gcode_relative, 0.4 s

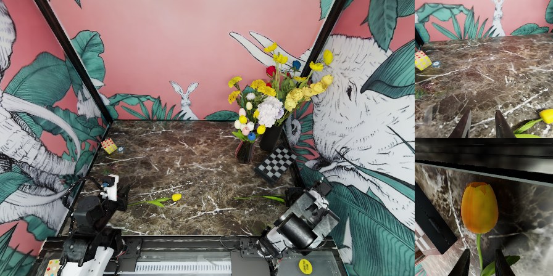R 212 -451 32, 49 10 -87, -87 -1 -49, 28. L 195 273 180, 92 -17 -35, -18 -98 0, 28. Camera -118 -53 882, 63 -2 -77, 0 -100 2

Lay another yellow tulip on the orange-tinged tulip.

T1 G91 G1 X-13.7 Y1.0 Z57.1 A-7.2 B-6.6 C5.4 S17.7
T2 G91 G1 X0.0 Y0.0 Z0.0 A0.0 B0.0 C0.0 S28.0
